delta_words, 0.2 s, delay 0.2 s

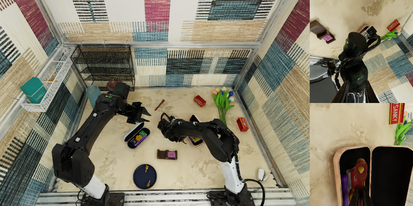R 194 839 470, 59 62 52, 58 -77 26, 7. L -39 632 422, 73 67 10, 26 -41 87, 25. Camera 875, -1 77 63, 100 1 0

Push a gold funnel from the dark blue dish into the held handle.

R right 5 down 2 near 3 tipnear 1 tipright 2 close 7 L right 0 tipaway 0 open 1
